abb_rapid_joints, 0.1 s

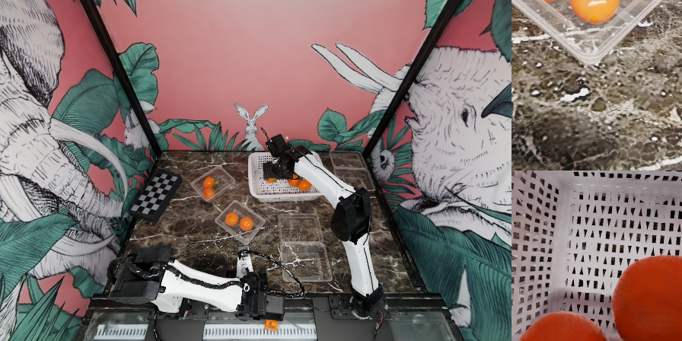R joints 33 127 122 -58 6 24, 463 -29 160, 43 15 -89, 14 -99 -10, 73. L joints -94 86 49 -57 -47 -104, 100 76 101, 72 -1 -69, 8 -99 10, 79. Camera -122 61 882, 64 -1 -77, 0 -100 1
T_ROB_R: MoveAbsJ [32.8,127.3,122.2,-58.1,6.1,23.8], vmax, fine, tool0;
T_ROB_R: g_MoveTo 73.2;
T_ROB_L: MoveAbsJ [-93.9,86.4,49.0,-57.1,-47.0,-103.7], vmax, fine, tool0;
T_ROB_L: g_MoveTo 79.1;

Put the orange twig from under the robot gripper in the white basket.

T_ROB_R: MoveAbsJ [31.1,133.7,126.8,-51.7,4.3,21.6], vmax, fine, tool0;
T_ROB_R: g_MoveTo 68.1;
T_ROB_L: g_MoveTo 79.9;
